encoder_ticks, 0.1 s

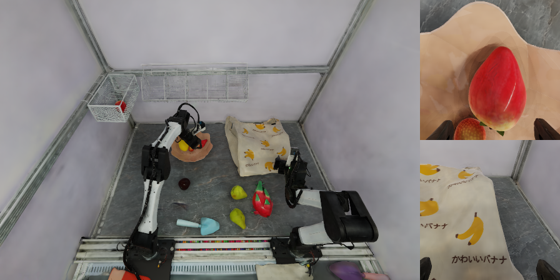R joints 0 83 20 45 15 -1, 376 -350 118, 91 -27 -31, -25 -96 11, 96. L joints -12 142 130 -61 20 34, 524 132 68, 19 -40 -89, -77 -63 12, 72. Camera -121 49 882, 64 0 -77, -1 -100 -1
2044,2995,2274,2558,2223,2035,96,1907,3660,3522,1359,2280,2437,72

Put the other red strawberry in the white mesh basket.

2044,2995,2274,2558,2223,2035,96,1893,3703,3577,1361,2279,2436,72
